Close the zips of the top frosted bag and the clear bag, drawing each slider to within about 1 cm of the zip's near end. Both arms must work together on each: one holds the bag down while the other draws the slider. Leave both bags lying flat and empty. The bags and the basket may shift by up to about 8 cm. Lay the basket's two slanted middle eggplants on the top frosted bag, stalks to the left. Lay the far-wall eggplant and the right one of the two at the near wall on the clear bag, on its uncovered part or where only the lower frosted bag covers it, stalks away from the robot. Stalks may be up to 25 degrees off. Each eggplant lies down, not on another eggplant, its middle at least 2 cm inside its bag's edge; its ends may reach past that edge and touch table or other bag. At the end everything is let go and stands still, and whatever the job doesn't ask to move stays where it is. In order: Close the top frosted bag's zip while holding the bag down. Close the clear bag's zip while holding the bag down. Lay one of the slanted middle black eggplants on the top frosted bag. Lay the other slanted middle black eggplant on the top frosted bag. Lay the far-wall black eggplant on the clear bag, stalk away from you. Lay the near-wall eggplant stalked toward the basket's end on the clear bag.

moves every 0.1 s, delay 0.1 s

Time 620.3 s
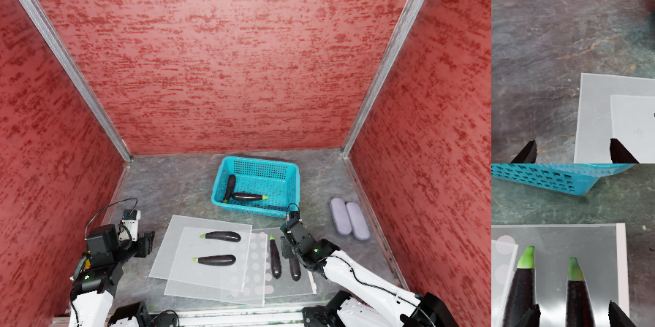C550 R539698328493585552600502509055 L410682327503565576600500496056

R549464485487504496513
R540479483487501497511
R525485484488498498505
R509491486492495500500
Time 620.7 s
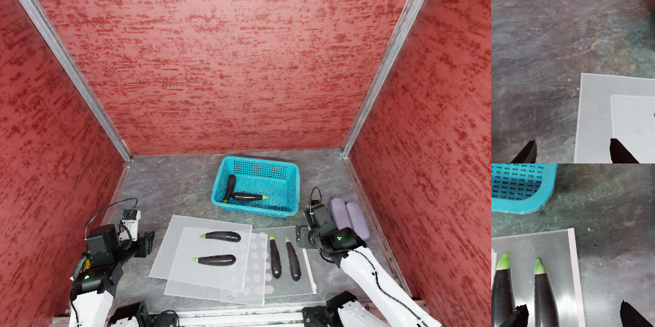C550 R554689327501590544600499500071 L410682327503565576600500496056

R502493490495495500500
R499494494498497501500
R499493496
R499492498
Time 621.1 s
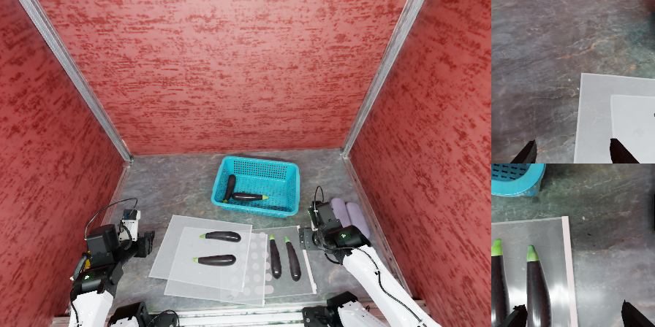C550 R554689325500592540600498503072 L410682327503565576600500496056

R499492499
R499493500
R500494500
R500497500
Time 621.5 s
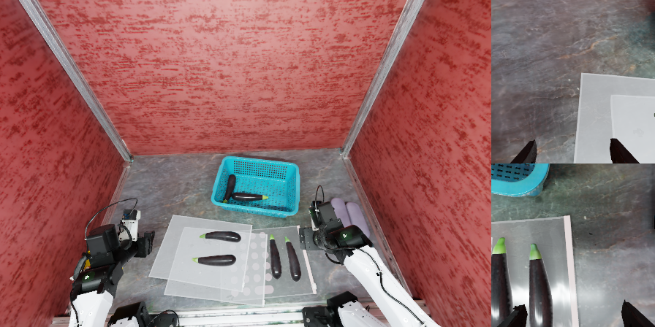C550 R554688325499591541600499504072 L410682327503565576600500496056

hold
hold
hold
hold
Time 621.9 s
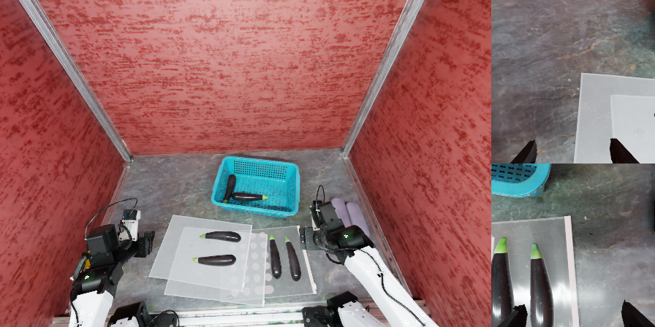C550 R554687325499591541600500504072 L410682327503565576600500496056

hold
hold
hold
hold
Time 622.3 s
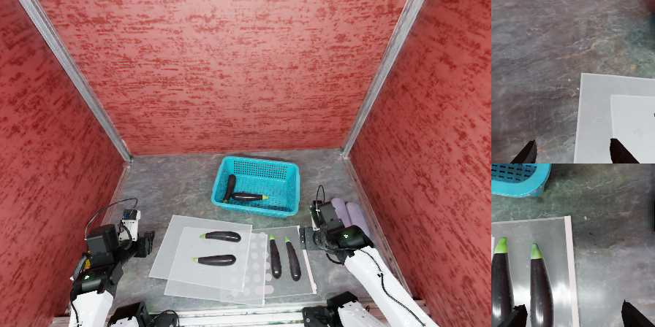C550 R554687325499591541600500504072 L410682327503565576600500496056

hold
hold
hold
hold
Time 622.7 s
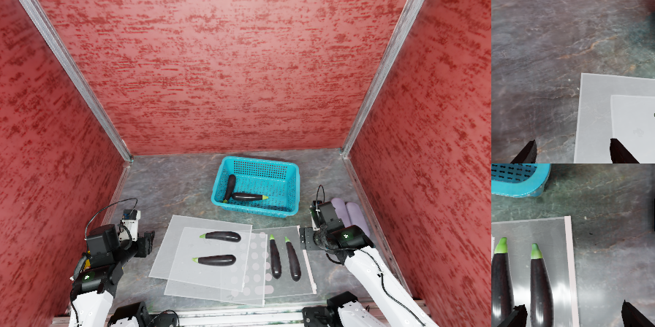C550 R554687325499591541600500504072 L410682327503565576600500496056

hold
hold
hold
hold
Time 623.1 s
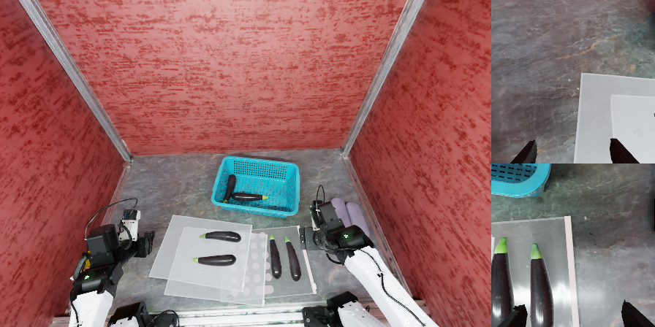C550 R554687325499591541600500504072 L410682327503565576600500496056

done
